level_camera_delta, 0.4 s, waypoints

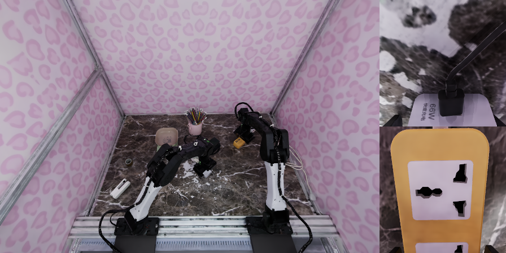R 340 860 607, 13 99 10, 62 0 -78, 72. L 80 869 381, 11 98 -17, 75 3 66, 75. Camera 885, -1 77 64, 100 1 0

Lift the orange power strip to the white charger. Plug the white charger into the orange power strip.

R500500500500500500501 L500492506503498499501
